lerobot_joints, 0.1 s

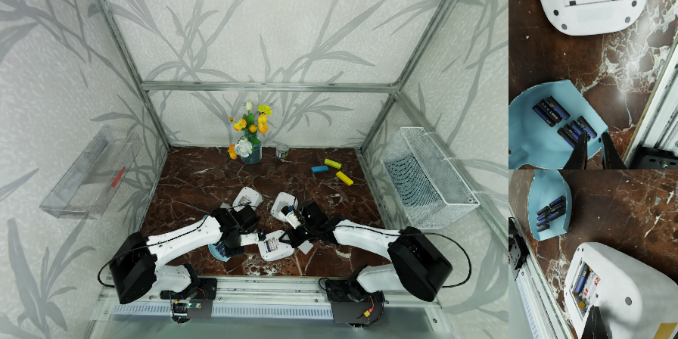R joints 38 80 32 -10 -35 16, 170 -46 63, -1 71 -70, 54 -58 -61, 0. L joints -51 75 49 -59 0 26, 129 132 84, 3 -7 -100, -98 -20 -1, 14. Camera -131 60 892, 62 1 -78, 1 -100 0
{"right_j1.pos": 38.1, "right_j2.pos": 80.0, "right_j3.pos": 32.3, "right_j4.pos": -10.2, "right_j5.pos": -34.8, "right_j6.pos": 15.8, "right_grip.pos": 0, "left_j1.pos": -51.0, "left_j2.pos": 74.7, "left_j3.pos": 48.9, "left_j4.pos": -59.2, "left_j5.pos": 0.5, "left_j6.pos": 26.4, "left_grip.pos": 15}

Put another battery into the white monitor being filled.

{"right_j1.pos": 38.1, "right_j2.pos": 80.5, "right_j3.pos": 31.8, "right_j4.pos": -12.1, "right_j5.pos": -32.3, "right_j6.pos": 16.1, "right_grip.pos": 0, "left_j1.pos": -46.1, "left_j2.pos": 72.0, "left_j3.pos": 43.8, "left_j4.pos": -60.6, "left_j5.pos": -0.6, "left_j6.pos": 3.9, "left_grip.pos": 15}
